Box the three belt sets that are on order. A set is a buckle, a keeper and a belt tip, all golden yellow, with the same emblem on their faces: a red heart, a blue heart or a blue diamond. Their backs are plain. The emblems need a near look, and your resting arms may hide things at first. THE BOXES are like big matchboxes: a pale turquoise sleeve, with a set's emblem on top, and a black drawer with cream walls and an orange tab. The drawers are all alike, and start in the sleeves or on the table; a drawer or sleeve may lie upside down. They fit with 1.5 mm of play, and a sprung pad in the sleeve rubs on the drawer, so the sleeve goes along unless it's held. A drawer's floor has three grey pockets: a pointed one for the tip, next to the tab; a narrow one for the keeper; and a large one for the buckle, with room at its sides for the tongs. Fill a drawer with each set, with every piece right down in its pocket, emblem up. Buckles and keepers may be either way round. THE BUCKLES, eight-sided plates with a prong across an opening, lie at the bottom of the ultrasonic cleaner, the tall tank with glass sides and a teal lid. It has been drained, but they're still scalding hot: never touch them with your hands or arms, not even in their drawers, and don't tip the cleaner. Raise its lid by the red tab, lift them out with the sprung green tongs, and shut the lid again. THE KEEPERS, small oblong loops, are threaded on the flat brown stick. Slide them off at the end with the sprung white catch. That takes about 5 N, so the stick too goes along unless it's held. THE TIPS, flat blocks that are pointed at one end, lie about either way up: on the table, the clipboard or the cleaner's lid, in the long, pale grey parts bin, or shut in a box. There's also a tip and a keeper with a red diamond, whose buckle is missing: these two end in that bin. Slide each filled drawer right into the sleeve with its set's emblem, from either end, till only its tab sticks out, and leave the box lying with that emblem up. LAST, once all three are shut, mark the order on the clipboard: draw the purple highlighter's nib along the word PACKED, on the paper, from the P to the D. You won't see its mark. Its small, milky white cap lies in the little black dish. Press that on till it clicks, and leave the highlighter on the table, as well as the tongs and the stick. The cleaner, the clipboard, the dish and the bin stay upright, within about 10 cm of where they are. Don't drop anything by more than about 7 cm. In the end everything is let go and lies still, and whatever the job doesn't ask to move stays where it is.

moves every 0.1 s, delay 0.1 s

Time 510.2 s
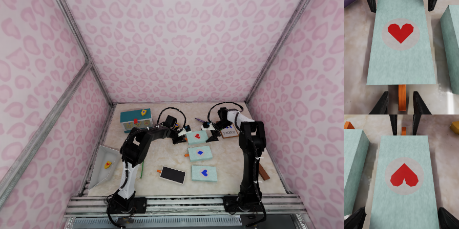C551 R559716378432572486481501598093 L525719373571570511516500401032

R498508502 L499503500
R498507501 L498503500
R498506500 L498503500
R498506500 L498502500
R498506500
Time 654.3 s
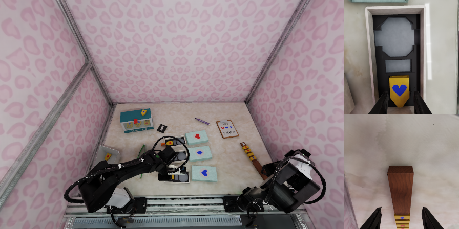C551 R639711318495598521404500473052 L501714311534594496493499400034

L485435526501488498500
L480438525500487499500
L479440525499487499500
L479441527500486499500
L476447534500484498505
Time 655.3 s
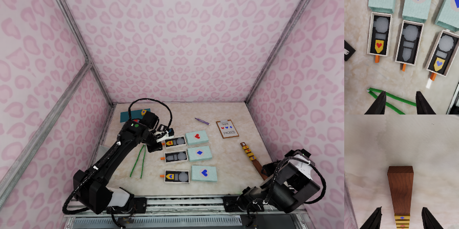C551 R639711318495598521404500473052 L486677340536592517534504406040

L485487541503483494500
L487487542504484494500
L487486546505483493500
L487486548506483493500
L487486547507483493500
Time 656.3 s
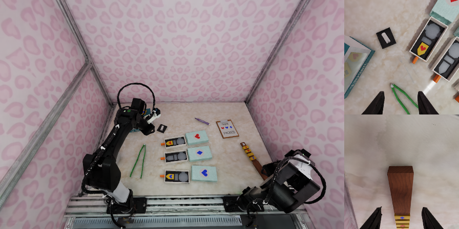C551 R639711318495598521404500473052 L471677366532589532569502427044

L481486551508481496500
L480487552508481496500
L478488552508480496500
L478488551509480497500
L477488552509480497500
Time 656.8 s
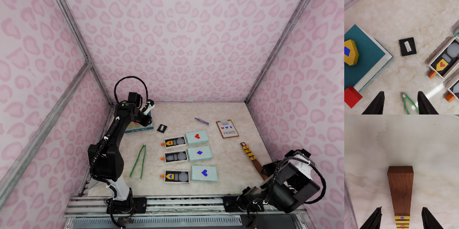C551 R639711318495598521404500473052 L464678382528587541583500444044

L478487550509480497500
L478486549509481497500
L482487540508485498500
L484490534507487498500
L486492529507489498500
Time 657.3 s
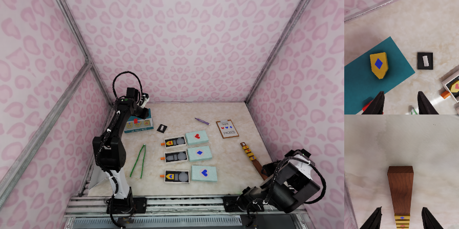C551 R639711318495598521404500473052 L458678395521585548592499460044

L487493528507490499500
L488492526507491499500
L489490526508492500500
L489489524508492500500
L489489524508492500500
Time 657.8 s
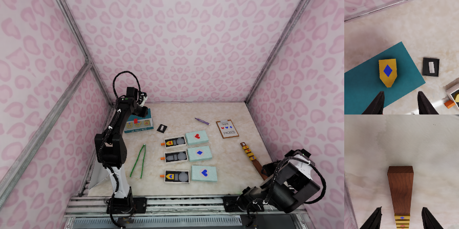C551 R639711318495598521404500473052 L456681399519585549594498467044

L489490524508492500500
L490490524508493500500
L491489521507494500500
L492487519507495500500
L492486517507496500500
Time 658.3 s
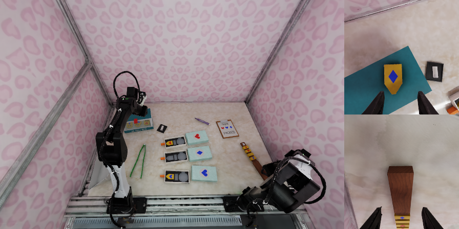C551 R639711318495598521404500473052 L455682402517585550596498471044

L493486516507496500500
L493487515507496500500
L494489513506497500500
L496493509504498500500
L498497505
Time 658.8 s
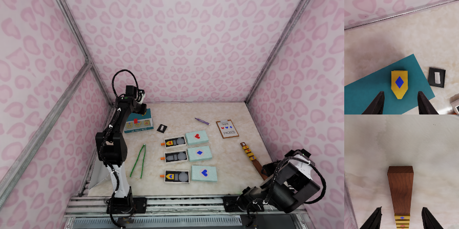C551 R639711318495598521404500473052 L453679405515582555597500474044

hold
hold
hold
hold
L501508501
L502514503500501500500
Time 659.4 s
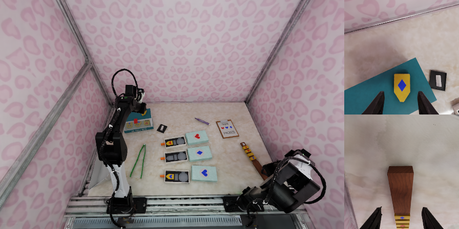C551 R639711318495598521404500473052 L453678406515581557597500475044

L502515503
L504520501498502500500
L505520500498502500500
L506520500498503500500
L507518499498503500500
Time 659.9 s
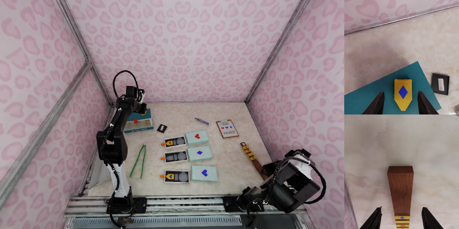C551 R639711318495598521404500473052 L453682408515580558597501475044

L507515499498503500500
L507515498498503500500
L506516497498503500500
L507518497498503500500
L506516496497503500500
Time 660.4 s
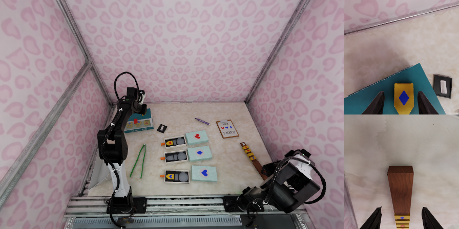C551 R639711318495598521404500473052 L453684409515580558597501475044

L506513496498503500500
L506510496498503500500
L506508495498503500500
L506508495498503500500
L506508495498503500500
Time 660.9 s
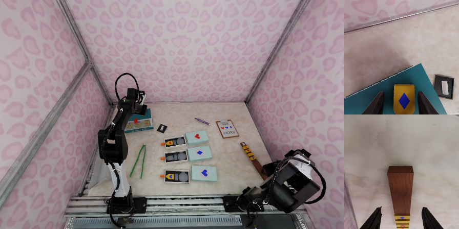C551 R639711318495598521404500473052 L453686410515580558597501475044

L505507495498502500500
L504504497
L504501498
L504499499
L503500499
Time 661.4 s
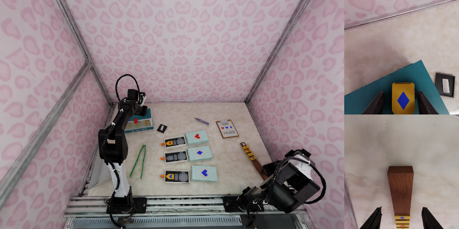C551 R639711318495598521404500473052 L453688409515581556596500474044

L502499499
hold
hold
hold
L500499499500500500460
L500499500500500500460
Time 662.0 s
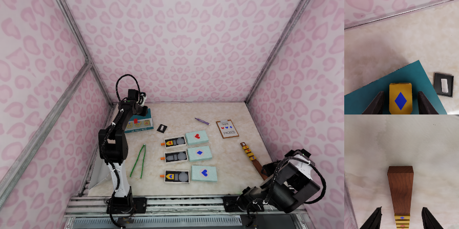C551 R639711318495598521404500473052 L454688408516581556596500473035

L500500499500500500473
L500499500500500500473
L500500500500500500473
L500486499
L500473499
L504461493500503500490
L508454490501506500490
L515472475499511500490
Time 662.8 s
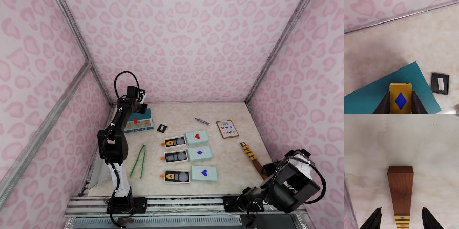C551 R639711318495598521404500473052 L454681408516581556596500472027

L522486464499516500490
L522491462500516500490
L524489462502518500490
L525486464503519500490
L522487469504517500490
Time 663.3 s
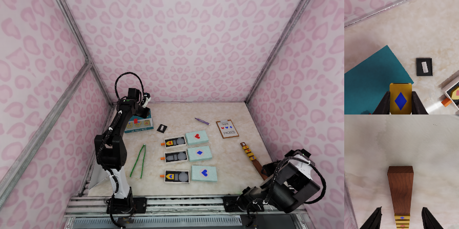C551 R639711318495598521404500473052 L462680396526583549589499455027

L524486468504518499490
L524487466504519499490
L522487469504518499490
L524488466504519499490
L525489464503520499490
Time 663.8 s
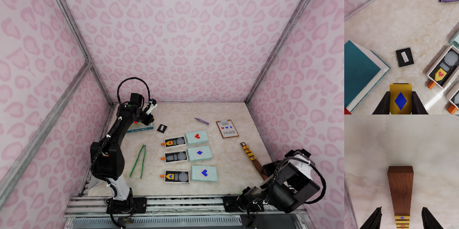C551 R639711318495598521404500473052 L471679384536582543577499437027

L523491465502518499490
L523491464501518499490
L524493461501519499490
L521494463501517499490
L523496461500518499490
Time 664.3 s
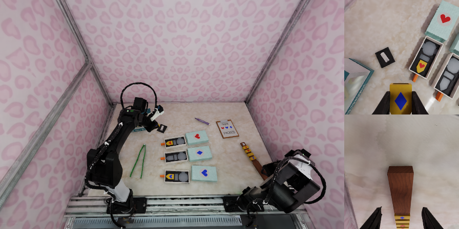C551 R639711318495598521404500473052 L480678371546582535561500421027

L523498461500519499490
L521499463500517499490
L520508463500517499490
L519514465500516498490
L519518468500516498490
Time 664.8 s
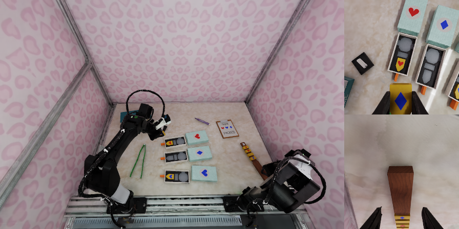C551 R639711318495598521404500473052 L489682356552583522540499408027

L518522476502514498490
L516525483503512497490
L514528486504510497490
L514529489504509496490
L514529491505508496490
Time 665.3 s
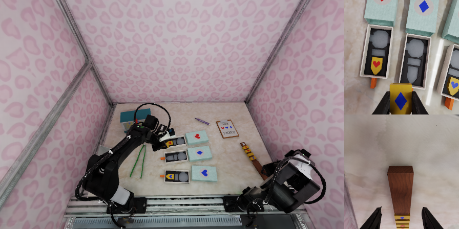C551 R639711318495598521404500473052 L494695346553584512527497404027

L514526494505508496490
L512517498504506496490
L511514500504505496490
L510516499502504496490
L509519496500504497490
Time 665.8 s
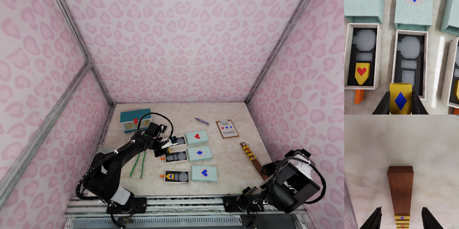C551 R639711318495598521404500473052 L497705343556582512520500402027

L508517496500504498490
L507513498500504498490
L507510498500503498490
L506510497499503498490
L505510496499503498490
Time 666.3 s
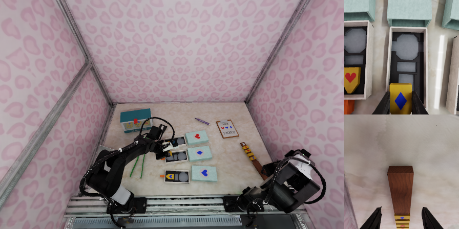C551 R639711318495598521404500473052 L498711342557582510516501401027

L505510496499503498490
L504510496499502498490
L504507496
L503504497
L503502498
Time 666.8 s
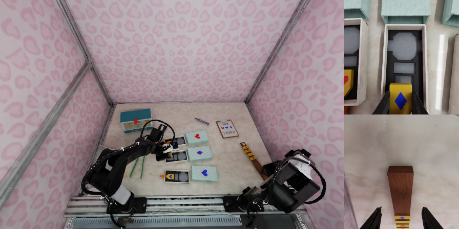C551 R639711318495598521404500473052 L499714341557582510514502401027

L503502498
L503502497497501499490
L502502497497501499490
L502502497
L501500498
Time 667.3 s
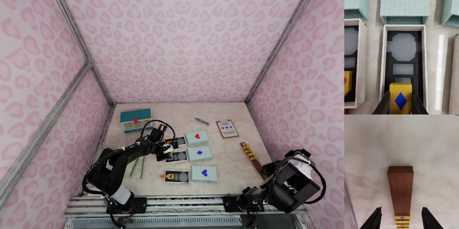C551 R639711318495598521404500473052 L500715341558581509514501401027

hold
hold
hold
hold
hold
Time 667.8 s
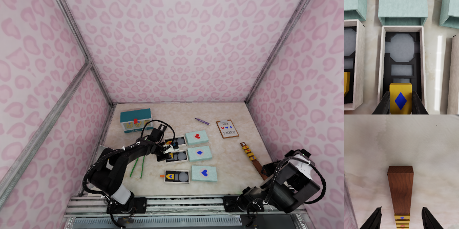C551 R639711318495598521404500473052 L500715340558581508513500401027

hold
hold
L501499502
L501499502
L502502502
L503505503
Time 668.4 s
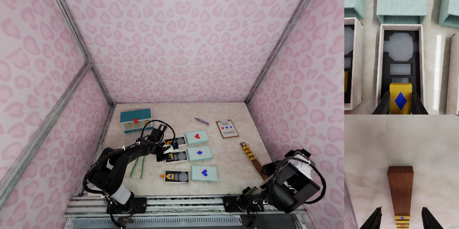C551 R639711318495598521404500473052 L500715340558581507513499401027

L504507503501501500490
L504506503
L503506504
L502506504503501499490
L502507504
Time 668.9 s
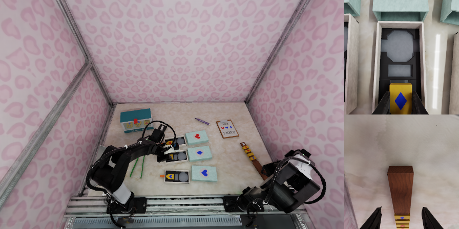C551 R639711318495598521404500473052 L500717340558582506513498401027

L501506502
L500504500
L500503499
L499504499
L499504498
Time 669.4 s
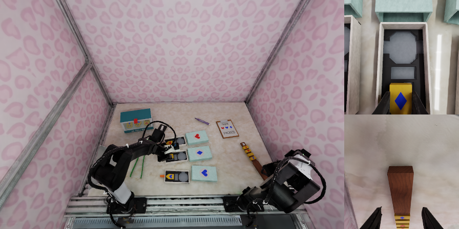C551 R639711318495598521404500473052 L501718341558581507512499401027

L499504498
L499503498
hold
hold
hold
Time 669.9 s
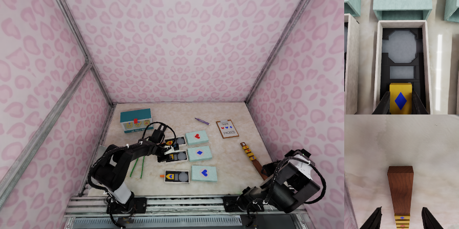C551 R639711318495598521404500473052 L501719341558581507512500401027

hold
L500500498
L500500498
L500500498
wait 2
L500498501
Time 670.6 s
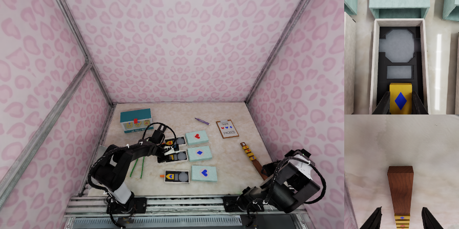C551 R639711318495598521404500473052 L501720340558581506512500401027

L500498501
L500498501
L500498501
L500498501
L500498501
L500498501
L500498501
L500498501
L500498501
L500499501
L500501501
L500502501
L500504501
L500505501
L500506500
L499507499
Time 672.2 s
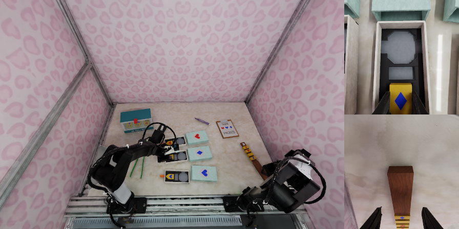C551 R639711318495598521404500473052 L501719341559581508512501401028

L499507499
L499506499
L499506499
L499506499
L499506499
L499506498
L499505498
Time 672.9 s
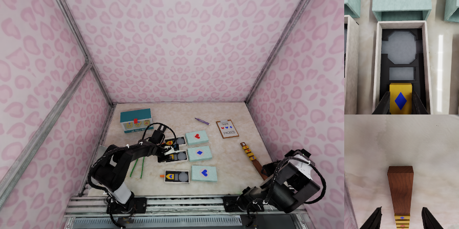C551 R639711318495598521404500473052 L501720341559581508512501401028

L499504498
L498504498
L498504498
L499504498
L498504498
L498504498
L498504498
L498504498
L498504498
L498499497
L498495497
L498491497
L498486497
L498490498
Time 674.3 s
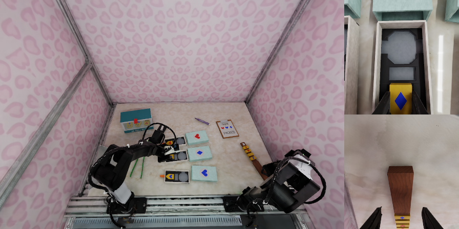C551 R639711318495598521404500473052 L501720341559581507512501401028

L500491501
L501493504
L501496505
L501496504
L501495504
L501495504
L501495504
L501495504
L501495504
L501495504
L501495504
L501495504
L501496504
L501496504
L501496504
L501496504
L501496503
L501496503
L501496503
L501496503
L502496502
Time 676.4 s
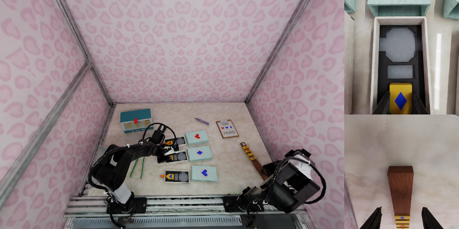C551 R639711318495598521404500473052 L500720340557582506512499401028

L502497501
L501497500
L501498500
hold
hold
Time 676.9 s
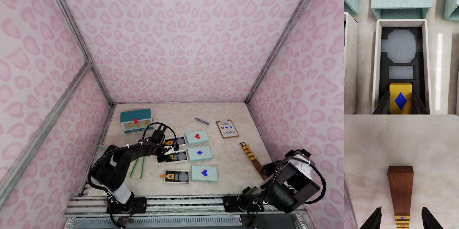C551 R639711318495598521404500473052 L501719341558581507512500401028

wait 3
L501500498
hold
hold
L500501498
L500503499
L501504499
L500505498
L500506497
L500506497
L499506496
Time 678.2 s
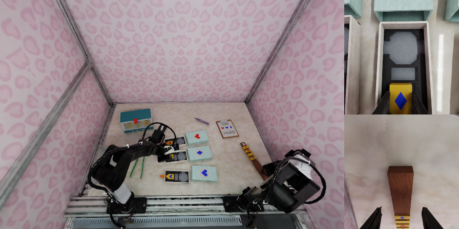C551 R639711318495598521404500473052 L501719341558581508512502401028

L499507495
L499506495
L499507495
L499506495
L499506495
L499505497
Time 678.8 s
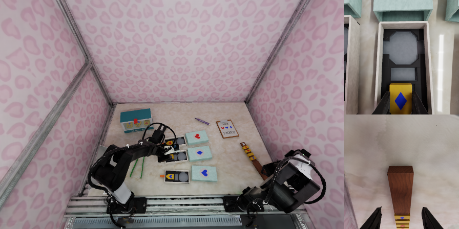C551 R639711318495598521404500473052 L501719341558581508512502401028

L499504497
L499503498
L499503498
L499503498
L499503498
L498503498
L498503498
L498503498
L498503498
L498503498
L498503498
L498499498
L498495498
L496490498
L494486499499498501490
L495489499
L497492501
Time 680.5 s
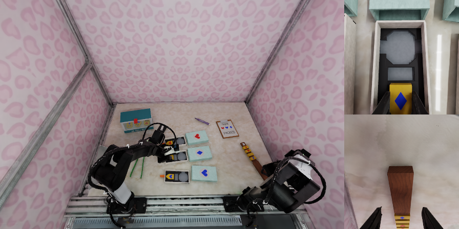C551 R639711318495598521404500473052 L501720340558581506512499401028

L499494504
L500496507504499499490
L500496507504500499490
L500495507504500499490
L500495507504499499490
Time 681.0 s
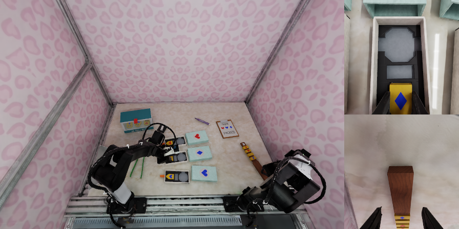C551 R639711318495598521404500473052 L500720338558582504512497401028

L500495507504499499490
L500495507504499499490
L500495507503499499490
L500495506503499499490
L500495506503499500490
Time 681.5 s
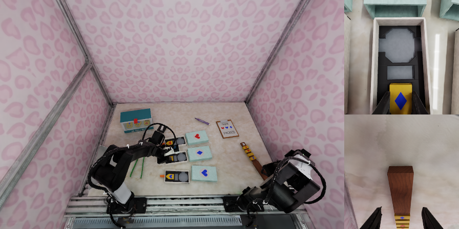C551 R639711318495598521404500473052 L501720339558581505512498401028

L500496506
L499496506
L499496505
L500496504
L501496503
L501496503
